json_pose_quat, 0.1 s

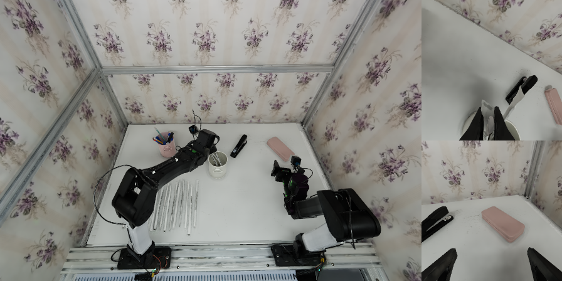R 364 -314 118, 98 -13 -17, -14 -99 -4, 84. L 446 61 166, 78 -14 -62, 20 -87 45, 10. Camera -126 51 877, 65 -1 -76, -2 -100 0
{"right": {"position": [0.364, -0.314, 0.118], "rotation": [0.030, 0.762, -0.068, 0.643], "gripper": 0.084}, "left": {"position": [0.446, 0.061, 0.166], "rotation": [0.169, 0.878, 0.192, 0.405], "gripper": 0.010}}

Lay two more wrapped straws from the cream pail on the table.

{"left": {"position": [0.456, 0.082, 0.209], "rotation": [0.162, 0.876, 0.188, 0.413], "gripper": 0.008}}
